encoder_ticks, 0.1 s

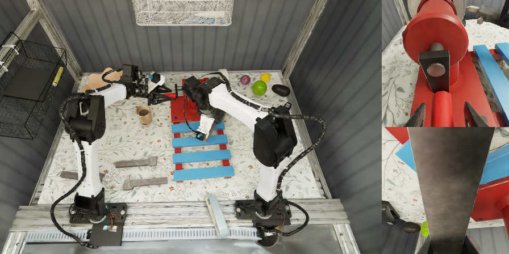R joints 37 106 91 -70 27 -114, 335 -147 148, 33 -31 -89, 53 84 -10, 24. L joints -11 128 93 -14 67 52, 469 51 136, 6 -95 -30, -99 -3 -9, 43. Camera -177 -38 863, 54 -1 -84, -2 -100 -1
2465,3250,3078,1256,2356,757,24,1921,3503,3111,1892,2813,2637,43

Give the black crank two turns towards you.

2455,3255,3102,1259,2349,750,0,1918,3502,3093,1923,2784,2618,42
